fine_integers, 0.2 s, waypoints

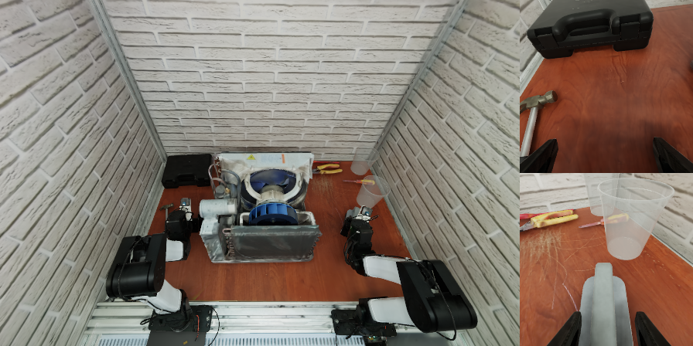R 340 -353 77, 83 -39 -40, -42 -91 1, 47. L 367 360 45, 85 18 -49, 13 -98 -15, 87. Camera -95 53 861, 66 0 -75, 2 -100 2
33991,-35274,7719,23819,-5112,15625,4699,36695,35994,4542,-25611,-536,-14637,8740

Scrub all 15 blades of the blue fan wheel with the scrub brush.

34779,-35184,7288,23921,-5033,15840,4792,36705,35996,4558,-25606,-537,-14643,8740
